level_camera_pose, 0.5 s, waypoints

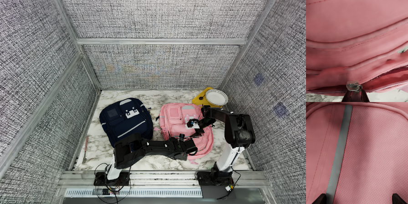R 263 842 421, -64 76 -10, -22 -6 97, 76. L 175 848 261, 27 94 19, 93 -20 -32, 11. Camera 886, 0 77 64, 100 0 0
R566710355436576490478494597076 L544712315527594519593480468011

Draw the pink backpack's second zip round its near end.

R569717354445582488477499597076 L547710314527593524592482466000
